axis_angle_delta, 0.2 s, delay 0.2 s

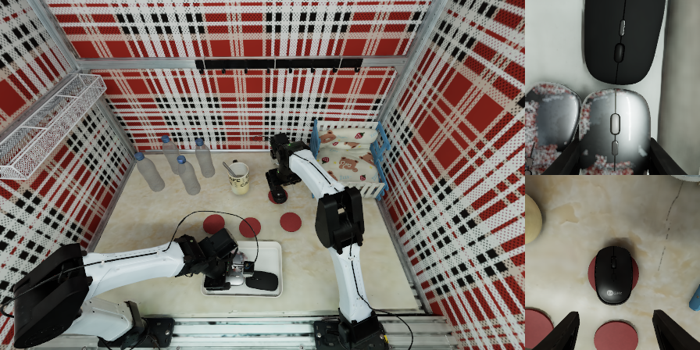R 477 -121 101, 24 8 -97, 32 -95 0, 64. L 151 57 31, 1 -29 -96, -100 2 -2, 53. Camera -49 -60 796, 64 1 -77, 1 -100 0

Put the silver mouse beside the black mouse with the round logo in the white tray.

right position: 0.0 0.0 0.0; gripper: 6.4
left position: -0.5 0.8 -0.9; rotation: 0.82 0.54 0.20 2.5; gripper: 1.3
